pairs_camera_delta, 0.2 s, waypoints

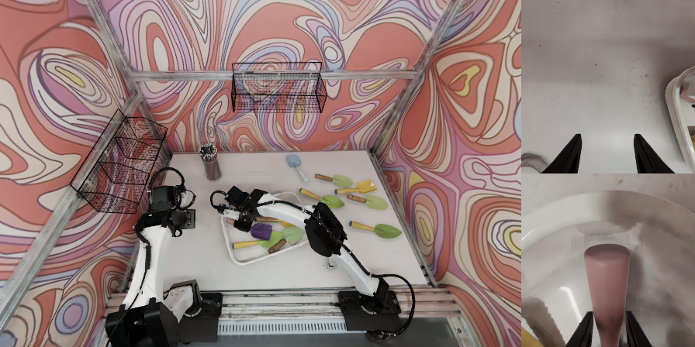R -82 219 928, -27 53 80, 29 -75 59, 32. L -274 167 806, -1 17 98, 100 -5 2, 50. Camera 892, -1 -63 -78

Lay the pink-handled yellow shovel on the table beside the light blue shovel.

R: position x=+2 y=+3 z=+0 rotation rx=-0.5 ry=-0.2 rz=-0.5 grip=-1 | L: position x=+0 y=-1 z=+0 rotation rx=+0.0 ry=-0.5 rz=-0.3 grip=-1
